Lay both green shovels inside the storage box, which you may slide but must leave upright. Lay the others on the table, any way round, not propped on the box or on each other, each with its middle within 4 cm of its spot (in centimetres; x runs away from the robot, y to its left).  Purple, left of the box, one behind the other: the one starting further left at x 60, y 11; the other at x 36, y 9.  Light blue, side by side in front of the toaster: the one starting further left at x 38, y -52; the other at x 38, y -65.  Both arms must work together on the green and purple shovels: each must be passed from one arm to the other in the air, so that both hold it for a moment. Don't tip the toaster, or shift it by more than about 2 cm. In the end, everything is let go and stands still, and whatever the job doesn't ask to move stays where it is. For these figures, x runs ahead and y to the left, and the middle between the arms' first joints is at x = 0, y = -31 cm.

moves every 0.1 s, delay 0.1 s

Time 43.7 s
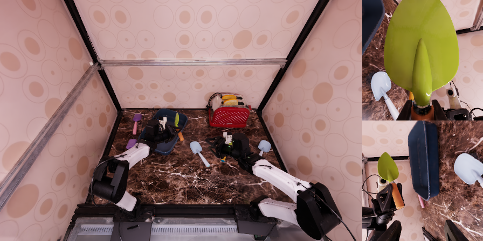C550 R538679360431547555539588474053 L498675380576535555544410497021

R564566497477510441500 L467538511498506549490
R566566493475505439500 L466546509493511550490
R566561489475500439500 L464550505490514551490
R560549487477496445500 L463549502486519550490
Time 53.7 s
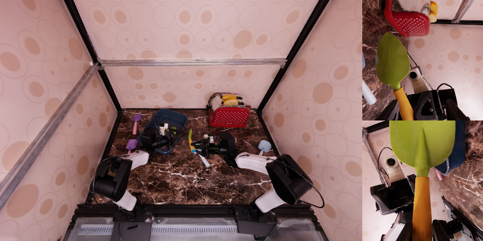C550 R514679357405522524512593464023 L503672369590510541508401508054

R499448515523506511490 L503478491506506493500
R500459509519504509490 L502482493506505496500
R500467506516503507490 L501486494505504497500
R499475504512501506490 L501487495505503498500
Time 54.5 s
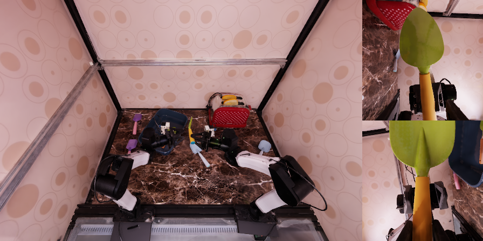C550 R513665361406507532502599484023 L504668367593503536501400505054

L500495499
L499497499
R500502499 L499498500
R500502499 L500498500
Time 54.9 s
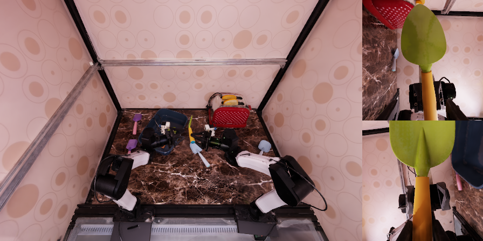C550 R513664361405505532501599486023 L504667366593502535500400503054

R500502499 L500498500
R500502499
R500502499
R500503499
R500503500
R500503500
R500503500 L505500503
R500503500 L510500505
R500502500 L521499510
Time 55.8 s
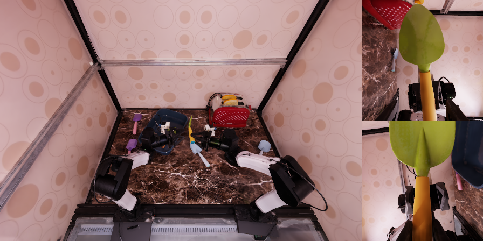C550 R513664361405506532501599486023 L504666366594501535500400502054

R500502500 L530499516499499501500
L532503520498497502500
L529508521496496502500
L520511518496496502500
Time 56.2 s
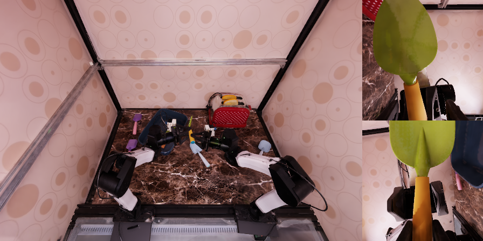C550 R513664361405506532501599485023 L514663368595500532500400500054

L513512516496496502500
L506512512497496502460
L503510510497497501460
L503509509498497501465
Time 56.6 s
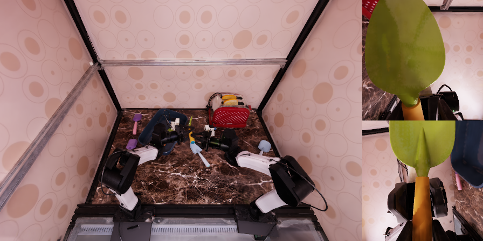C550 R513664361405506532501599486023 L517664370594501534501400502029

R500504500 L503506508500498501480
R500504499497500500490 L503506508501498502482
R500503500497500500490 L503506507502498502482
R500503499497500500490 L502506507502498502482
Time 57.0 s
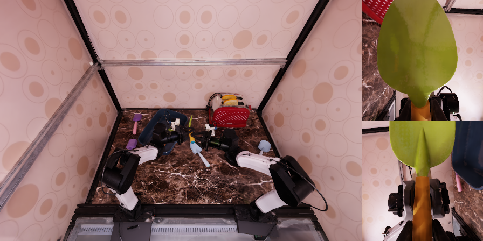C550 R513664361406505533502599488023 L518664370594502534500400505020

R500503499497499500490 L501506506502497502490
R499503498497499500490 L500506505502497502490
R498502498 L500505504502497501490
R498502497498499501532 L500504504502497501490
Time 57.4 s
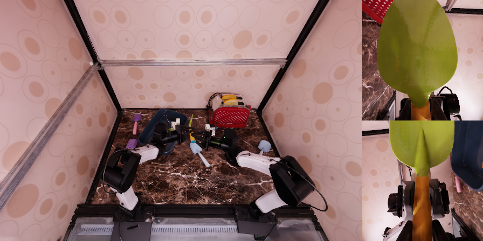C550 R514664362406506534502599488023 L518665371594502534501400505020

R499501497498498501532 L499504503502497501490
R498499496500498501526 L499502502
L498496496498502498490
R506500502504501499500 L496493492496504497490
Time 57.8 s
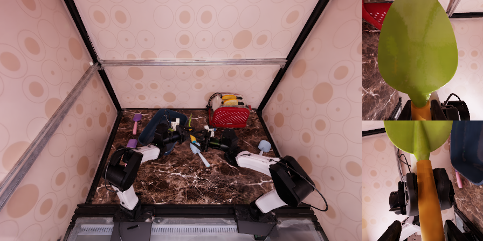C550 R512665360405506531501598482053 L518668374592504539505400500019

R508500501504501499500 L494494490496504497490
R517502498504502498500 L485495488497503498490
R526502495505503497500 L475494486498502499490
R532507493507505491500 L465494489501499503490
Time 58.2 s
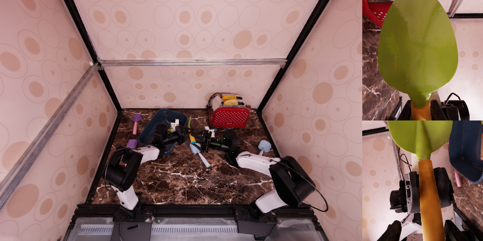C550 R514666360405507531501598481053 L516669373592506540505400502019

R532513492509506485500 L462494492503497507490
R526530493510506474500 L463503501505495515490
R522547495510507464500 L464513507505492522490
R521562497511505453500 L464522514504492529490
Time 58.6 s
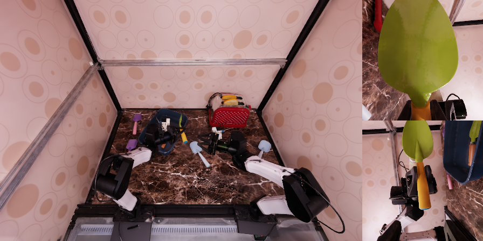C550 R523667357408515536512599490053 L504669374587511547515401497019

R522568498512503445500 L462523519505491534490
R523565498514495438500 L460520523505493538490
R526562498515489434500 L458521521504495541490
R530566497513481431500 L457524520500500543490
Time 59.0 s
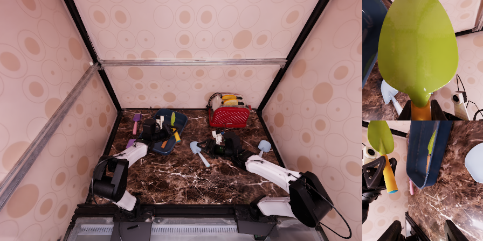C550 R526682355423550540555584500053 L493676382574536557547412494019

R534572494510475428500 L456530519497503545490
R536567492506472432500 L455538517492507546490
R535556491504470438500 L454542513488510547490
R532539493503474451500 L454540510484515546490
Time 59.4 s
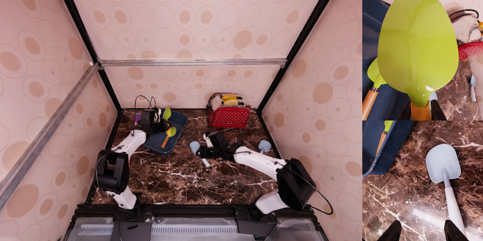C550 R529701354457584533590537524053 L480681393553562558581442489019

R528527495502478461500 L453537509483518544490
R524515497501485474500 L454534506480522541490
R518508499500491483500 L455533501477523538490
R514504499500495489500 L462528495477521531490
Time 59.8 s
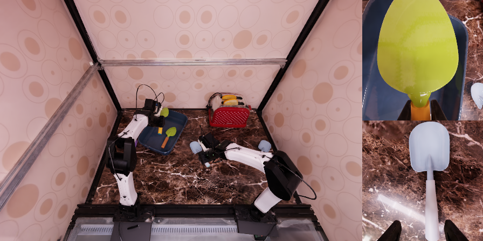C550 R534709353479594528590507542053 L468690403528585544595481477019

R511502500500496491500 L467524489478519524490
R509502500499497493500 L476517482481513515490
R508502500499498493500 L483510482484508509490
R506502500499499495500 L490506482488503504490
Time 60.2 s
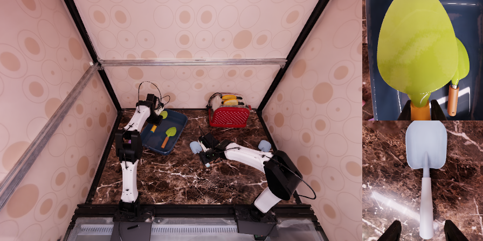C550 R535709353483594528589503545053 L459696406512595528591501459019

R506503499499499496500 L495503485491500501490
R504502499 L497503486493498499490
L498502489494497498490
L499502491495496497490
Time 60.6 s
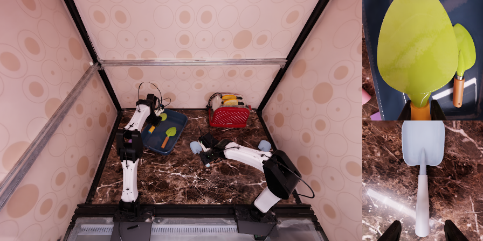C550 R537709352486595527588499547053 L457697404508597523589503455019

L500502491495496497490
L500501493496496497490
L500500495497496497490
L501500497498497497490
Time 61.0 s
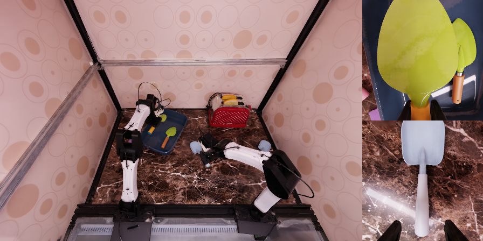C550 R537709352487595527588499547053 L457697402508598520590502456019

L502499499499499497490
L502500500
L502500501
hold
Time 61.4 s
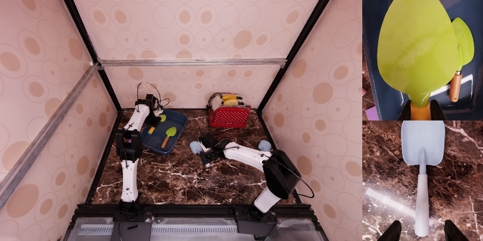C550 R537709352487595527588499547053 L457697401509598519591499458019

hold
hold
hold
hold
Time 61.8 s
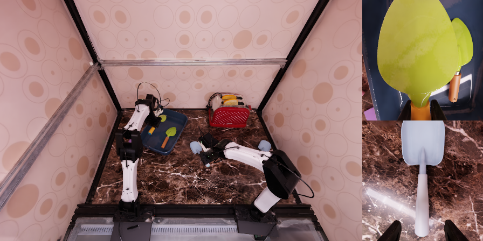C550 R537709352487595527588499547053 L457697401510598519591499458019

hold
R499505501 L500505501
R498511501501501501500 L500511501501500501490
R498522501 L500527501502499500490
R499533500501502501500 L499542499
R502538498 L499548499503498500490
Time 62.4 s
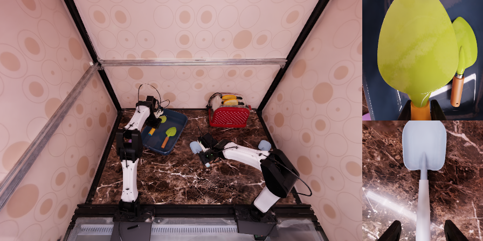C550 R535712354485595529588500547053 L457703401510598518591498458019

R502535498 L500542506507497499490
R501523500 L500530511509497499490
R500514501 L500519513509498499490
R501509499501502501460 L500509512508498499490
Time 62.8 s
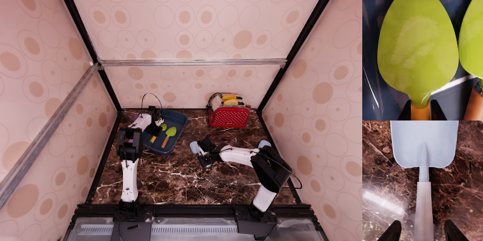C550 R535721354486595528589500546053 L457719399510598517591498459019

R503508497500502501460 L500507508505499500490
R505508495499501500465 L500506503502499500530
R506508494498501499479 L500505500501499500530
R506508493498501499479 L500505498500499500524
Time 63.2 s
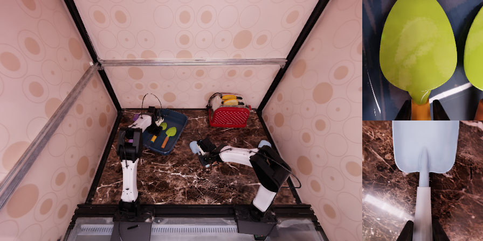C550 R534722355484594531589501546022 L457720402510597523591500460035

R506508493498501499479 L500506496
R506504492 L500502495
R507500492497500498490 L499499494
R507488491496500497490 L499482493
